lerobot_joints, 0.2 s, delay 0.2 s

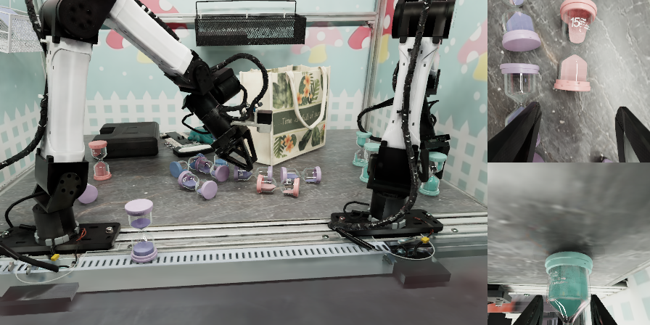R joints -36 103 61 -68 22 -45, 145 -485 45, -47 -12 -88, 22 -98 2, 38. L joints -51 102 65 -29 33 49, 183 -58 77, -20 -61 -77, -96 28 2, 59. Camera -560 28 346, 94 -9 -34, -9 -100 0
{"right_j1.pos": -35.9, "right_j2.pos": 102.5, "right_j3.pos": 61.0, "right_j4.pos": -67.5, "right_j5.pos": 21.7, "right_j6.pos": -44.7, "right_grip.pos": 41, "left_j1.pos": -51.0, "left_j2.pos": 102.4, "left_j3.pos": 64.9, "left_j4.pos": -28.7, "left_j5.pos": 33.3, "left_j6.pos": 49.1, "left_grip.pos": 63}

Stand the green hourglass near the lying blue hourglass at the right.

{"right_j1.pos": -36.0, "right_j2.pos": 103.2, "right_j3.pos": 60.2, "right_j4.pos": -68.3, "right_j5.pos": 22.2, "right_j6.pos": -44.6, "right_grip.pos": 0, "left_j1.pos": -52.9, "left_j2.pos": 105.6, "left_j3.pos": 68.6, "left_j4.pos": -28.7, "left_j5.pos": 32.0, "left_j6.pos": 48.5, "left_grip.pos": 63}
